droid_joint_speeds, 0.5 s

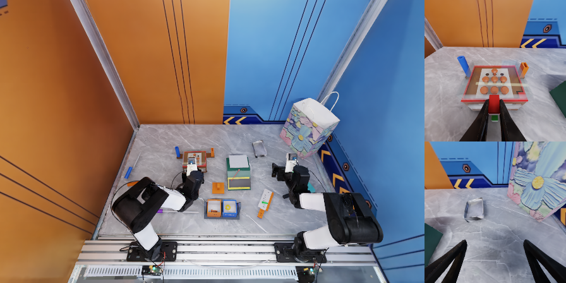R joints 1 86 20 42 2 0, 376 -307 95, 92 -3 -40, -3 -100 1, 92. L joints -38 97 28 43 -37 -16, 363 154 92, 94 5 -34, 5 -100 -1, 16. Camera -124 54 879, 64 1 -76, 1 -100 0

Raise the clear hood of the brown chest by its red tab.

[0.00, 0.00, 0.00, 0.00, 0.00, 0.00, 0.00, 0.07, -0.28, 0.27, -0.75, 0.13, -0.08, 0.86]
